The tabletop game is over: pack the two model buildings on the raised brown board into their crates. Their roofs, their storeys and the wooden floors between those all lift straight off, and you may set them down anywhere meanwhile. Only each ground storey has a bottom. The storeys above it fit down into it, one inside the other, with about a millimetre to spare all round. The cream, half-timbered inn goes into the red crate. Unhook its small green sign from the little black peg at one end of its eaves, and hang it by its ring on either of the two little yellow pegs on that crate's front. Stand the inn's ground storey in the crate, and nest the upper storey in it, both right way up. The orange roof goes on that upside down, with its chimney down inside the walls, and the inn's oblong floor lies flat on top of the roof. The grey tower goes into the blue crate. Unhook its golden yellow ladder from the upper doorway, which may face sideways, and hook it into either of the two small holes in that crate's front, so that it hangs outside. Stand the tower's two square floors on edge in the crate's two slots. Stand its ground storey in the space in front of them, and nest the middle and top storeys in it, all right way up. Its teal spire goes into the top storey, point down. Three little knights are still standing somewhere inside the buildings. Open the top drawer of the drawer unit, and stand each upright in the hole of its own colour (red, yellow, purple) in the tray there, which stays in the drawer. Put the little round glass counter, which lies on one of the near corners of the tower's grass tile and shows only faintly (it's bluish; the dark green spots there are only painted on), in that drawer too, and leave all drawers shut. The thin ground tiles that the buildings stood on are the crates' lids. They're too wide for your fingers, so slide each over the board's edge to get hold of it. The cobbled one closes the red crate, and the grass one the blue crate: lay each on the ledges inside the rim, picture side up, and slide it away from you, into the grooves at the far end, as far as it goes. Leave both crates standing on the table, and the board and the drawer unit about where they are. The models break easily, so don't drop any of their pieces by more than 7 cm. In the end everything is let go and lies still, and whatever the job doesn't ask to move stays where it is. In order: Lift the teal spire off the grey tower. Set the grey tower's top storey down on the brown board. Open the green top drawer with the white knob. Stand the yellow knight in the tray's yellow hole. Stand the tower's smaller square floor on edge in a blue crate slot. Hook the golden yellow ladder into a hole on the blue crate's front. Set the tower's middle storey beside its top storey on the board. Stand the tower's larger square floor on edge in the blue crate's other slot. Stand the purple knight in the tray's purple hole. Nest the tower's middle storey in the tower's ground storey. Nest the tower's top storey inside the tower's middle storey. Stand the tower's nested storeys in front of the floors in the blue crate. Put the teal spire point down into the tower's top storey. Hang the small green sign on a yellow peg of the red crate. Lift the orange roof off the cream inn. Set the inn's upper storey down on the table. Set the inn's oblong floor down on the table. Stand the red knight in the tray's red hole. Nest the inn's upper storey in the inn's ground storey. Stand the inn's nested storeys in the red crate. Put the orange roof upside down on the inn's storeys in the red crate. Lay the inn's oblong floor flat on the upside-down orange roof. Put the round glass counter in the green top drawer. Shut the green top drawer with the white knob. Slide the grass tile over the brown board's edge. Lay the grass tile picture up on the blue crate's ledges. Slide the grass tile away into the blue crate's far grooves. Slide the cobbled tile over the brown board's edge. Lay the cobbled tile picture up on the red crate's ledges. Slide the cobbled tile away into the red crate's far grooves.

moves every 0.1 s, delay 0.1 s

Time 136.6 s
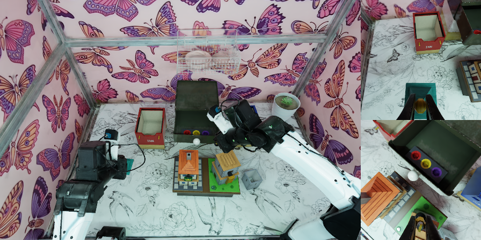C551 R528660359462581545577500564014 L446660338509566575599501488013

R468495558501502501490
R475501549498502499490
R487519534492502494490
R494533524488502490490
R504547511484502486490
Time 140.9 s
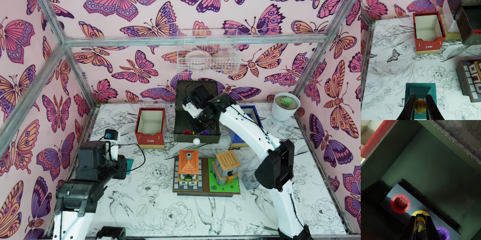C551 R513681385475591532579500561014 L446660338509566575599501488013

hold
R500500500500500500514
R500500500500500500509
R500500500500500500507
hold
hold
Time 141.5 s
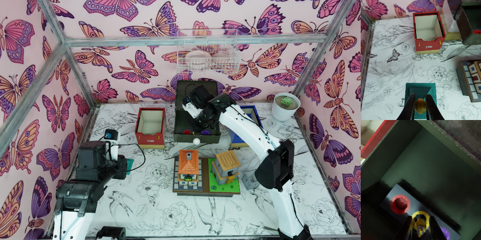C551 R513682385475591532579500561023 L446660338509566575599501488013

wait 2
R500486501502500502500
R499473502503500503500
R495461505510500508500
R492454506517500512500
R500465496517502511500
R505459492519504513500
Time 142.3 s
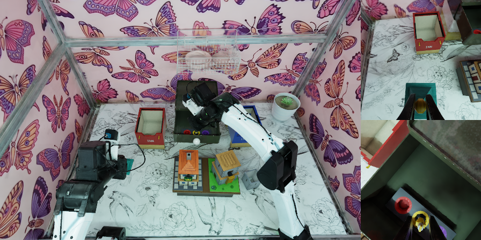C551 R512677385472588537580500561023 L446660338509566575599501488013

R509451486522506515500
R510450482525507515500
R514452473527509516540
R518454468528510517540
R526454461531513518540
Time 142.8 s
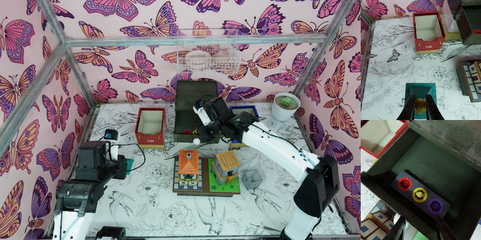C551 R520672373467577554584497555052 L446660338509566575599501488013

R532452457533515519521
R538455449535517520512
R543458445535519521500
R543466446533518520500
R543471449530518520500
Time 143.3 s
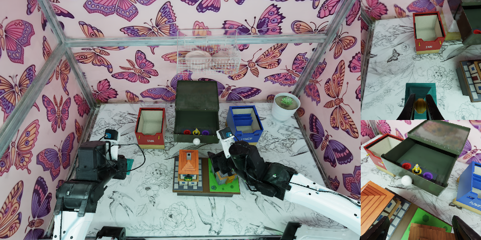C551 R534667347465549580590493544083 L446660338509566575599501488013

R536476461524515517500
R530480470519513515500
R522483480515511513500
R517488483512508512500
R511495493509506511500
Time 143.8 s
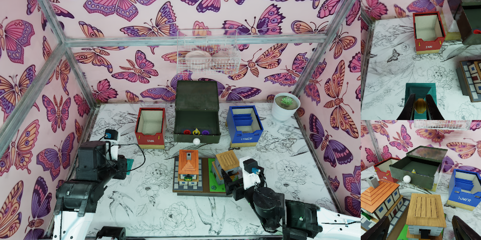C551 R542664330465521591593497536083 L446660338509566575599501488013

R506499501507504510500
R504505509505504506500
R503507511503503503500
R502502509502503502500
R500496504502500502500
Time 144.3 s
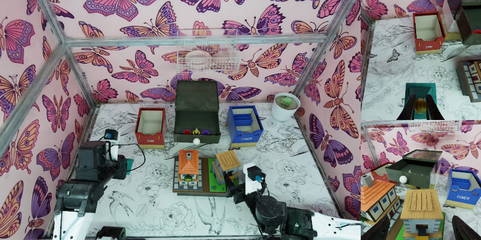C551 R544669331469515594595500532083 L446660338509566575599501488013

R499492501502499503500
R500492501502499503500
R500494501
R501494500
R501496500
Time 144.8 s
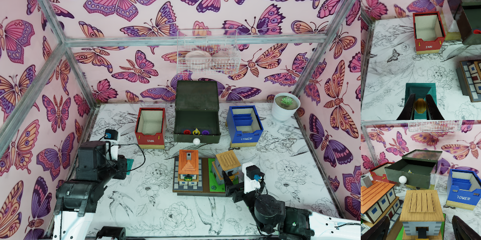C551 R544669331468514594595500532083 L446660338509566575599501488013

R501497500
R501498500
hold
hold
hold
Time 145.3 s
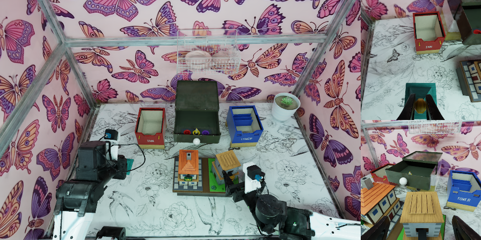C551 R544668331468513594595501532083 L446660338509566575599501488013

hold
R497503505500499501500
R494506509501499502500
R493510511
R492511510
R494510508500499500500
R496507507500500500500
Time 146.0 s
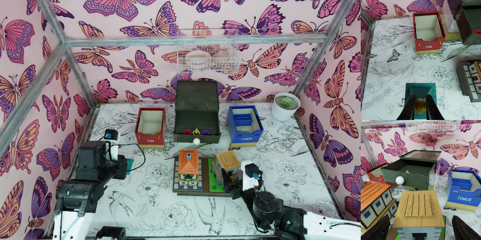C551 R544672335470513594595500531083 L446660338509566575599501488013

R497503504
R498500502
hold
hold
hold
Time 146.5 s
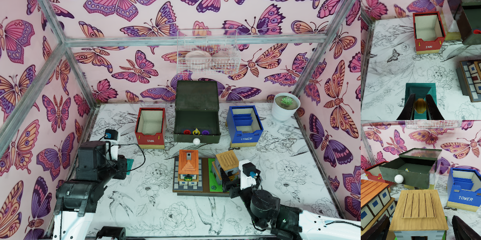C551 R543674336470513594595500531083 L446660338509566575599501488013

hold
R499501500500499499495
R499501500500499499495
R499501500500500500495
R500500500500500500495
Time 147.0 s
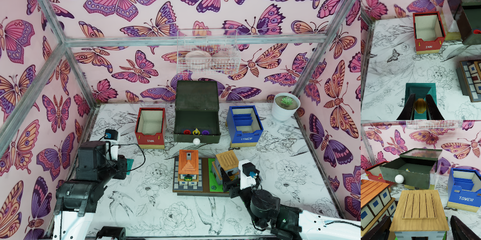C551 R543674336469513594595500531078 L446660338509566575599501488013

R500500500500500500495
R500500499500500500495
R500500500500500500495
R500500500500500500495
R500500500500500500495
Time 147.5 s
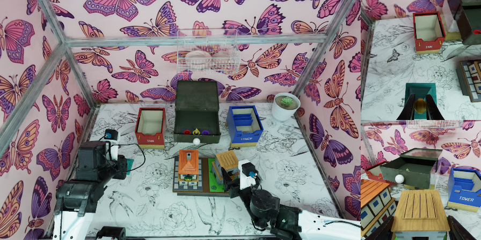C551 R543674336469513594595500531070 L446660338509566575599501488013

R500500500500500500495
R500500500500500500495
R500500500500500500509
hold
R501499499
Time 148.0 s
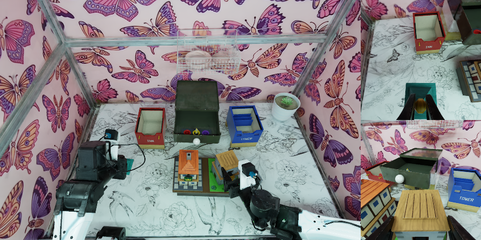C551 R543674336469513594595500531069 L446660338509566575599501488013

R503498498
R503494498497499499500
R502490498494498497500
R504490504487497496500
R508492511481498496500
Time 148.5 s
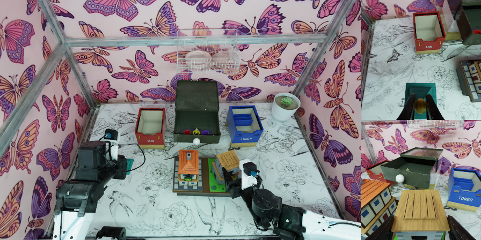C551 R544672336468516593595499533069 L446660338509566575599501488013

R520496520472500495500
R527501524464500492500
R535509530457502490500
R538517531452502490500
R537537531451503490500
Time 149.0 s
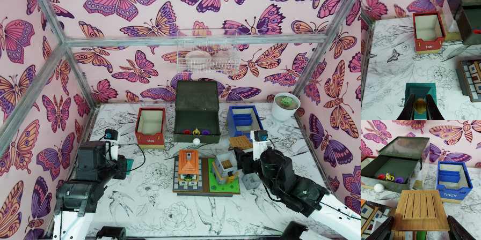C551 R556662351479545587598505521069 L446660338509566575599501488013

R536546529455503492500
R531547523461503493500
R528538523468503495500
R521529524477502496500
R517526524482502497500
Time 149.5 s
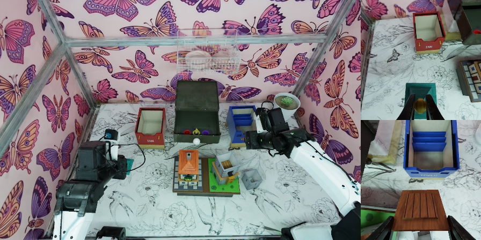C551 R572678368495584554600502507069 L446660338509566575599501488013

R510521521489501498500
R505517521494500499500
R502512515497500500500
R500508513498500500500
R500502510
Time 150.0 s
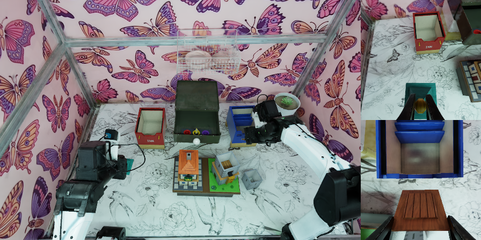C551 R576688376498591542600500505069 L446660338509566575599501488013

R499498508
R500496506
R500496505
R500496505
R500497504
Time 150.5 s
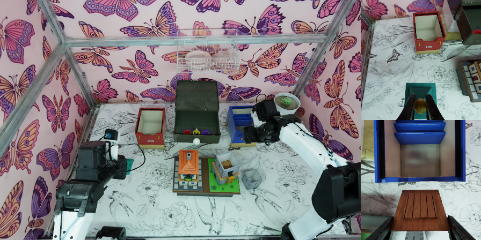C551 R575689377498591542600500505069 L446660338509566575599501488013

R500498503
hold
hold
R501501498
R501501498
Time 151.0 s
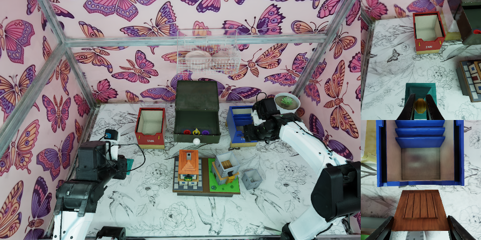C551 R575688378498590543600500505069 L446660338509566575599501488013

hold
hold
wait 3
R499499506
R499499512499499500500
R499497518
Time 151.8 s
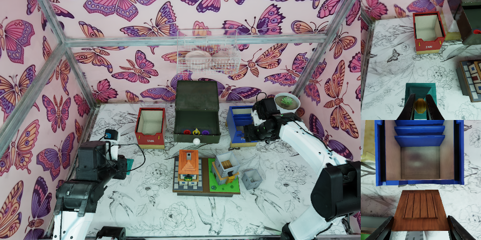C551 R575688379498591542600500505069 L446660338509566575599501488013

R499496519
R499495518
R499493523
R499493525505500500500
R499494526507500501500
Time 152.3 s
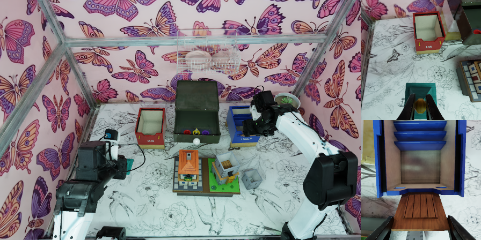C551 R575687384498593537600500505069 L446660338509566575599501488013

R499496519506500501500
R499495516506500501500
R499495514506500500500
R498495513506500500500
R499495513505500500500
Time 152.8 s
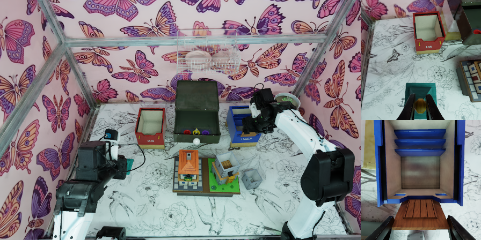C551 R575687386498593537600500505069 L446660338509566575599501488013

R498495512505500500500
R498495511505500500500
R498496509505500501500
R498496508504500501500
R499497505
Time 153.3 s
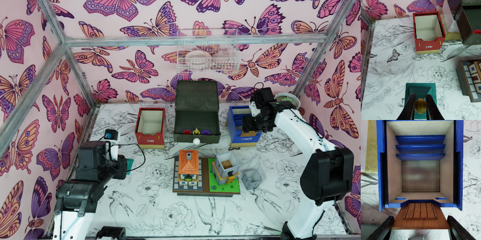C551 R575687388497592540600501505069 L446660338509566575599501488013

R499499502
hold
hold
hold
hold
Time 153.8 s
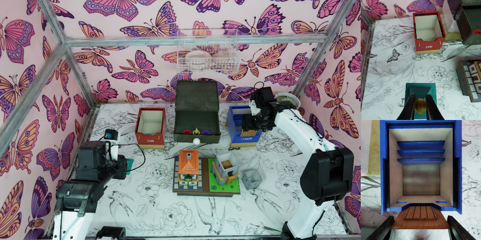C551 R575686390497591542600501505069 L446660338509566575599501488013

R500501498
R500501498
R500501498
R500501498
R500501498
R500501498
R500501498
R501501498
R501501498
R500501498
R502490492500500500490
R503480486501500500490
R503472486
R503465487
R503465493
R502471498500500500490
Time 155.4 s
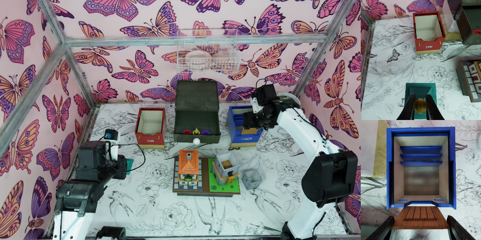C551 R575680390497589545600501505069 L446660338509566575599501488013

R502482505
R502496509496500499490
R502509519494500499490
R502517527493500498490
R502522531493500499490
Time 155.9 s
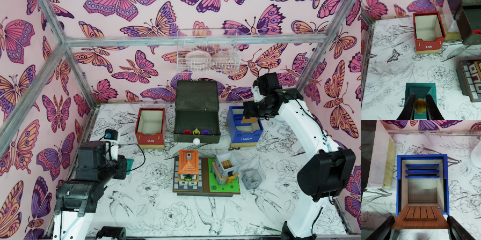C551 R574672398496587550600502505069 L446660338509566575599501488013

R502525532494500499490
R502526528494500499490
R502526525494500499490
R501524522495500499490
R502522519496500500490
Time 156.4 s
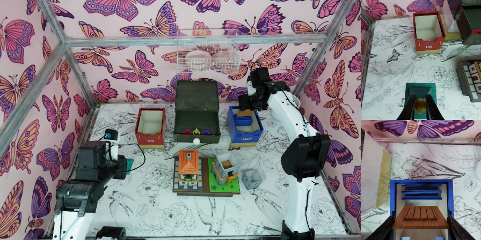C551 R573679414497587549600501505069 L446660338509566575599501488013

R502519516497500500490
R503517515499500500490
R503515509
R502514504500500500490
R502511501
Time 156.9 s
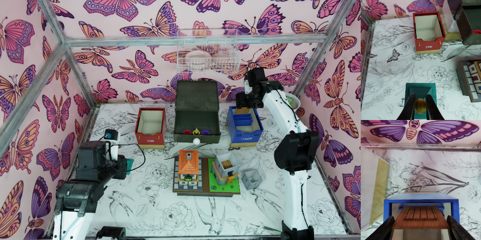C551 R573684422497586551600501505069 L446660338509566575599501488013

R502510499
R503501497
R503498497
R503499496
R503499495
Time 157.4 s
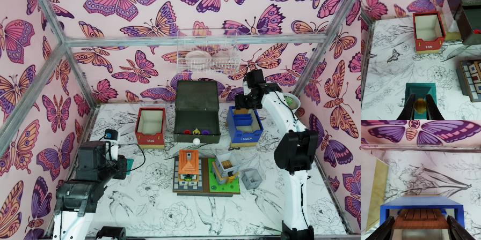C551 R573687423497586551600501505069 L446660338509566575599501488013

R503499495
R502500495
R501499495
R500499496
R500499496
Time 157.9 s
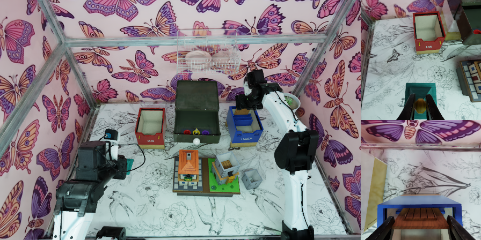C551 R574688422497586550600501505069 L446660338509566575599501488013

R500498498
R500497499
R500494500
R500494501
R500494501
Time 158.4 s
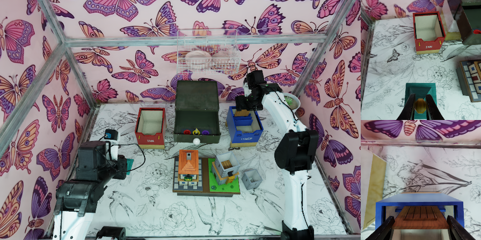C551 R574688422497587549600501505069 L446660338509566575599501488013

R500496501
R500498501
R500498501
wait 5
R500502501
R499505501499500500490
R499508501
R500508501
R500511501498500499490
R499514502497500499490
R499517502496500499490
R499518502496500499490
R500525501495500499490
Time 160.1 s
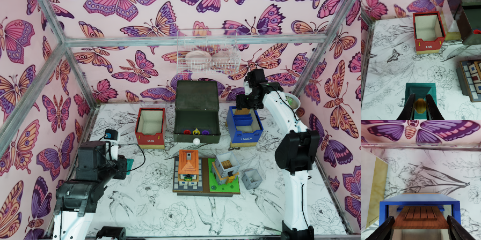C551 R574686422497586551600501505069 L446660338509566575599501488013

R500532500493500499490
R500536500493500499490
R499536500492500499490
R499539500492500499490
R500541500491500499490
R500541500491500499490
R500542499491500499490
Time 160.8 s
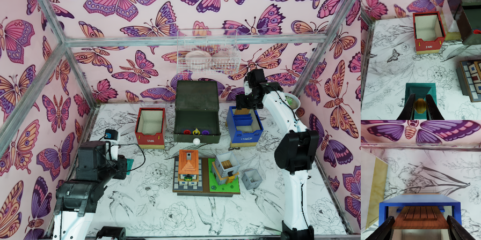C551 R574687422497587550600501505069 L446660338509566575599501488013

R500541499492500498490
R500537499492500499490
R500535499493500499490
R500534499493500499490
R500534499493500499490
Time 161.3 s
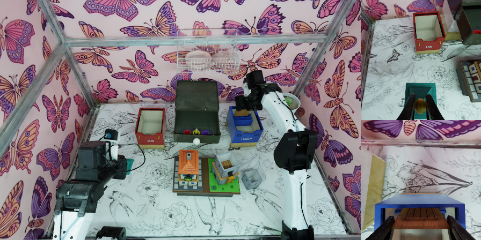C551 R574689422497587548600501505069 L446660338509566575599501488013

R500534499493500499490
R500534499493500499490
R500531499494500499490
R500521499496500499490
R500508499
hold
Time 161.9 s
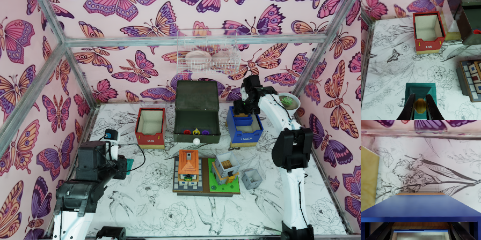C551 R574698422497590544600500505069 L446660338509566575599501488013

R500499498
R500499498
R500499498
R500499498
R500499498
R500499498
R500499498
R500499498
R500499498
R500499498
R500499498
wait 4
R500499499500500500514
R500499499500500500508
R500499500500500500505
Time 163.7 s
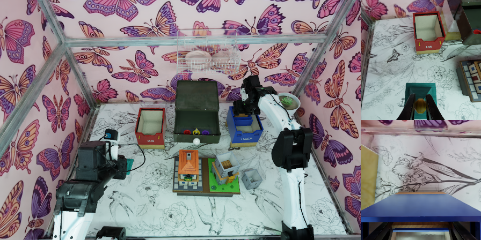C551 R574698422497590543600500505074 L446660338509566575599501488013

R500497502
R500497503
R500496505
R499484499501500500500
R499473491498500499500
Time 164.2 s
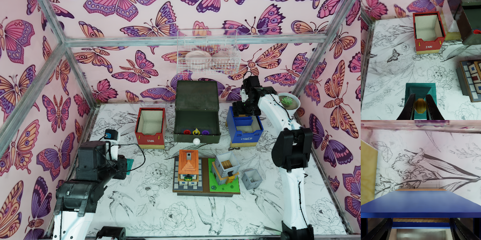C551 R574699420497591540600501505076 L446660338509566575599501488013

R499461488500500500500
R500457488
R500467486501500500500
R499463489504500500500
R495468486507499501500
